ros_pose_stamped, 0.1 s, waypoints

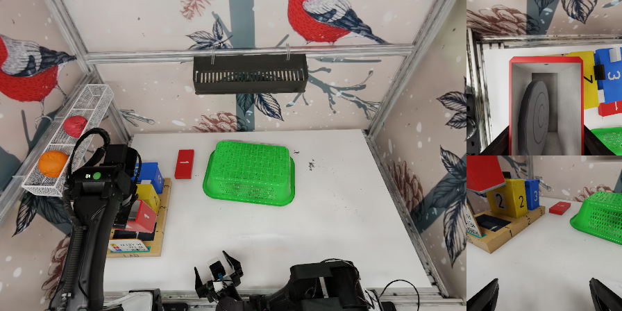R 130 135 88, 86 49 -16, 49 -87 0, 90. L 217 377 270, 22 41 -88, 98 -11 19, 62. Camera -109 48 894, 63 2 -78, 0 -100 -3
right_pose: {position: {x: 0.1299, y: 0.1345, z: 0.0878}, orientation: {x: -0.736, y: -0.194, z: -0.627, w: 0.166}}
right_gripper: {position: 0.0898}
left_pose: {position: {x: 0.2174, y: 0.3765, z: 0.2705}, orientation: {x: -0.708, y: -0.664, z: -0.227, w: 0.079}}
left_gripper: {position: 0.0619}

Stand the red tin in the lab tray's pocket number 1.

right_pose: {position: {x: 0.1299, y: 0.1343, z: 0.0874}, orientation: {x: -0.737, y: -0.192, z: -0.626, w: 0.167}}
right_gripper: {position: 0.0904}
left_pose: {position: {x: 0.2349, y: 0.4010, z: 0.2538}, orientation: {x: -0.671, y: -0.687, z: -0.260, w: 0.100}}
left_gripper: {position: 0.0208}
